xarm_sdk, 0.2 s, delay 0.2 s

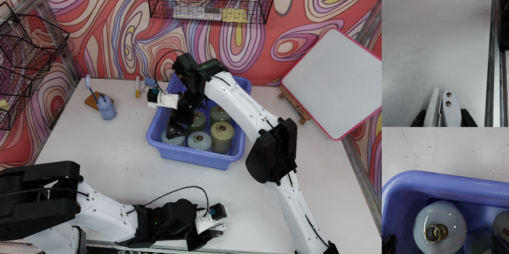R 379 86 145, 1 48 -87, 100 -4 -1, 94. L 101 -63 38, 24 -80 -55, -96 -27 -2, 31. Camera -123 -3 736, 64 4 -77, 6 -100 0
right.set_servo_cartesian([378.7, 86.1, 144.9, -179.1, -28.9, 87.5])
right.set_gripper_position(850)
left.set_servo_cartesian([100.9, -62.8, 38.3, -177.9, -56.3, -75.9])
left.set_gripper_position(277)

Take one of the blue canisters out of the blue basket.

right.set_servo_cartesian([378.5, 85.9, 144.8, -179.1, -28.9, 87.5])
left.set_servo_cartesian([98.9, -96.2, 39.6, -180.4, -66.1, -75.3])
left.set_gripper_position(0)
